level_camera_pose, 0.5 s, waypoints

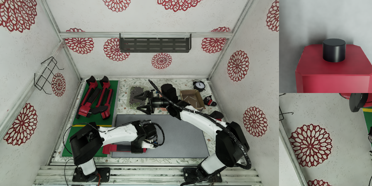R -15 623 439, -96 25 15, 19 92 -33, 70. L -23 855 266, -4 100 -2, 1 -2 -100, 33. Camera 892, -1 77 63, 100 1 0
R496656360404525515519592467070 L494714317496600498501498400033

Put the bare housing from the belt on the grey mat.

R496656360404525514519592467070 L502704318500600502499502400000
